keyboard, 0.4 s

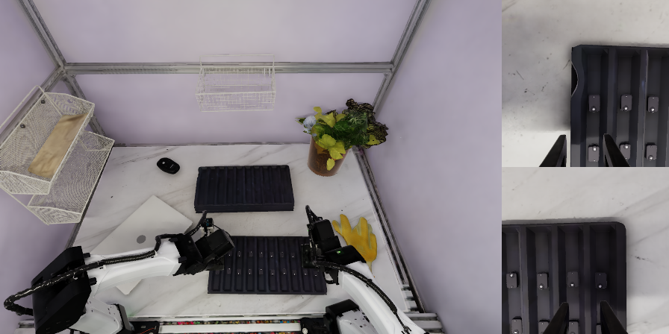R 197 846 328, -5 91 42, 100 6 0, 27. L -118 848 321, 8 92 39, 100 -8 -1, 28. Camera 905, 0 77 63, 100 0 0

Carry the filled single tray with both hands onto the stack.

R> d1 f25 s9 k7 l2 x1 L> a5 f25 s3 k3 j4 x1
